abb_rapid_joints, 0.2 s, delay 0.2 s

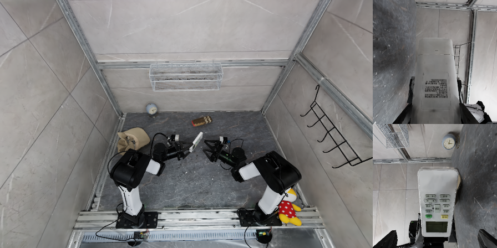R joints 24 103 25 78 -31 91, 335 -56 158, 56 83 -1, -2 0 -100, 91. L joints -22 108 34 74 48 -91, 333 31 158, 34 -94 -2, 4 0 100, 53. Camera -105 55 907, 63 0 -78, -1 -100 -1
T_ROB_R: MoveAbsJ [24.4,103.0,24.8,77.7,-31.0,90.8], vmax, fine, tool0;
T_ROB_R: g_MoveTo 90.8;
T_ROB_L: MoveAbsJ [-22.3,108.0,33.6,73.8,48.1,-91.3], vmax, fine, tool0;
T_ROB_L: g_MoveTo 52.9;

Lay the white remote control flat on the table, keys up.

T_ROB_R: MoveAbsJ [26.9,107.8,32.4,74.6,-29.0,91.8], vmax, fine, tool0;
T_ROB_R: g_MoveTo 91.6;
T_ROB_L: MoveAbsJ [-22.3,108.0,33.6,73.8,48.0,-91.3], vmax, fine, tool0;
T_ROB_L: g_MoveTo 39.7;
